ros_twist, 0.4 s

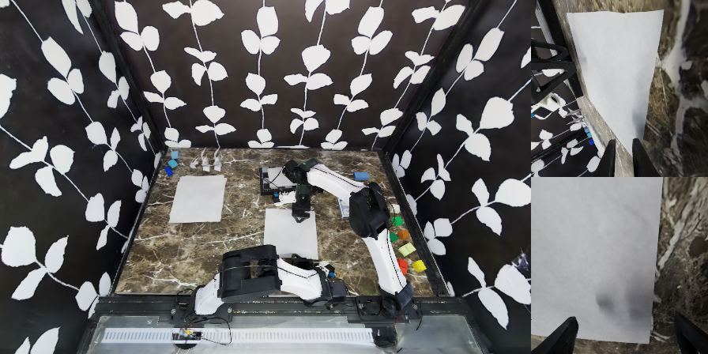R 350 -47 35, -12 1 -99, 98 -14 -12, 87. L 157 -10 42, 81 13 -57, -58 8 -81, 16. Camera -134 115 885, 62 -2 -79, -2 -100 2

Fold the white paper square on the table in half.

right_twist: {linear: {x: 0.001, y: 0.002, z: -0.022}, angular: {x: 0.00, y: 0.00, z: 0.00}}
right_gripper: {position: 0.087}
left_twist: {linear: {x: 0.077, y: 0.094, z: -0.006}, angular: {x: -0.13, y: 0.05, z: -0.20}}
left_gripper: {position: 0.007}
